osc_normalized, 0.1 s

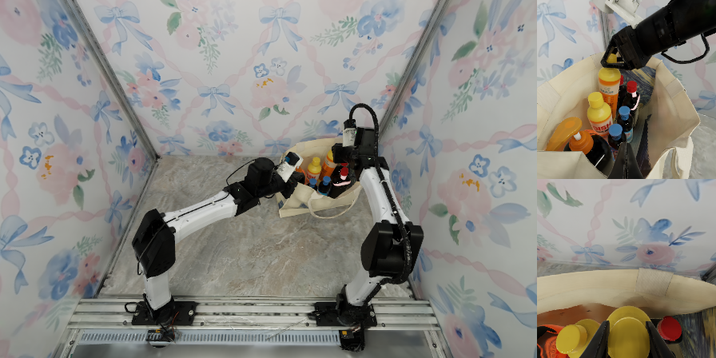R 511 -310 296, 85 14 -51, 14 -99 -5, 30. L 373 -153 295, 51 -82 -24, -85 -53 -2, 0. Camera -126 -41 889, 63 0 -78, 0 -100 1

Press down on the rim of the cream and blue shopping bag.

[0.006, 0.006, -0.024, -0.009, 0.015, -0.005, 1.00, 0.000, 0.000, 0.000, 0.000, 0.000, 0.000, 1.00]
